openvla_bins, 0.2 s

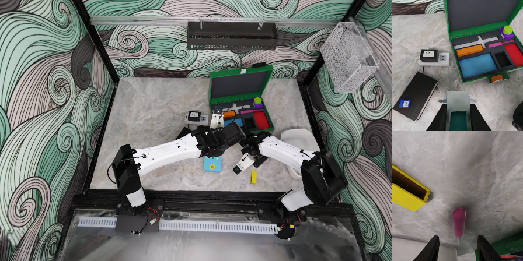R 273 129 973, 26 30 92, -62 -68 40, 45. L 81 -3 845, 9 -32 94, 99 8 -7, 24. Camera 956, -1 -51 -86

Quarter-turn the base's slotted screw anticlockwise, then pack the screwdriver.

129 130 132 127 128 128 123 128 129 129 128 128 128 31
